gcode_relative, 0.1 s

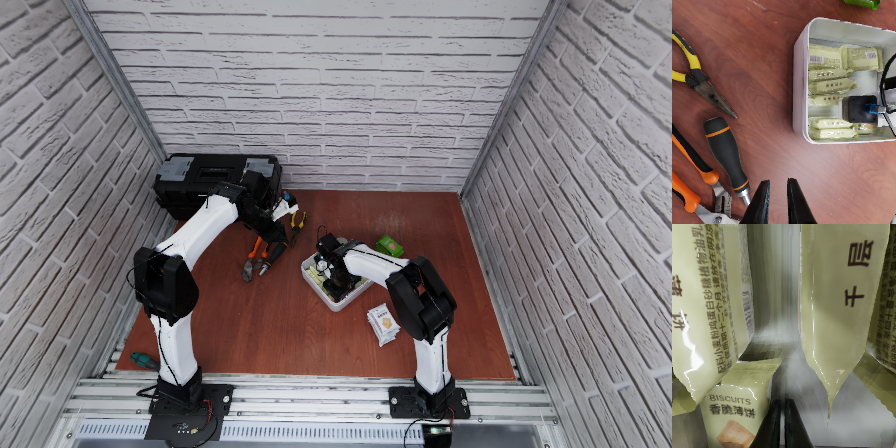R 299 -76 18, 6 7 -100, 66 -75 -1, 2. L 408 104 156, 12 -43 -89, -74 -64 21, 16. Camera -114 -57 900, 61 0 -79, 1 -100 1

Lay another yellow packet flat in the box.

T1 G91 G1 X6.4 Y-0.3 Z14.1 A0.0 B0.0 C0.0 S1.8
T2 G91 G1 X0.0 Y0.0 Z0.0 A0.0 B0.0 C0.0 S15.0
